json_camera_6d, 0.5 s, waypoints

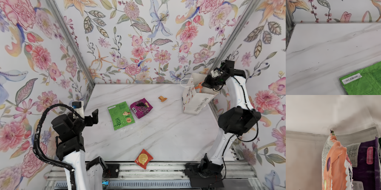R 447 -75 788, -16 11 98, 87 49 9, 5. L -316 94 624, 0 -51 86, 100 0 0, 94. Camera 799, 0 -64 -77
{"right": {"position": [0.447, -0.075, 0.788], "rotation": [0.469, -0.866, 0.173, 0.868, 0.488, 0.092], "gripper": 0.005}, "left": {"position": [-0.316, 0.094, 0.624], "rotation": [-0.004, -0.863, -0.506, 1.000, -0.005, 0.001], "gripper": 0.094}}

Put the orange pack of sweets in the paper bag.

{"right": {"position": [0.444, -0.067, 0.794], "rotation": [0.481, -0.851, 0.210, 0.859, 0.505, 0.083], "gripper": 0.000}, "left": {"position": [-0.315, 0.094, 0.625], "rotation": [-0.007, -0.866, -0.500, 1.000, -0.010, 0.003], "gripper": 0.094}}
